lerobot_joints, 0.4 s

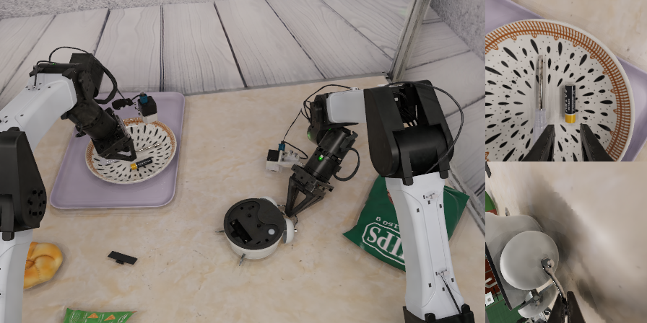R joints 4 138 98 -81 -40 -41, 327 -174 21, -44 61 -66, 34 -56 -75, 5. L joints -11 143 129 -65 19 57, 508 153 66, 13 -35 -93, -94 -34 0, 25. Camera -123 0 718, 65 -10 -75, -16 -99 0
{"right_j1.pos": 4.1, "right_j2.pos": 137.9, "right_j3.pos": 97.6, "right_j4.pos": -81.2, "right_j5.pos": -39.5, "right_j6.pos": -40.7, "right_grip.pos": 5, "left_j1.pos": -11.1, "left_j2.pos": 142.7, "left_j3.pos": 129.2, "left_j4.pos": -65.4, "left_j5.pos": 18.7, "left_j6.pos": 56.8, "left_grip.pos": 28}

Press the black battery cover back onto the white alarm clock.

{"right_j1.pos": 4.1, "right_j2.pos": 137.9, "right_j3.pos": 97.6, "right_j4.pos": -81.2, "right_j5.pos": -39.5, "right_j6.pos": -40.7, "right_grip.pos": 0, "left_j1.pos": -12.2, "left_j2.pos": 133.9, "left_j3.pos": 123.8, "left_j4.pos": -69.5, "left_j5.pos": 16.3, "left_j6.pos": 50.8, "left_grip.pos": 36}
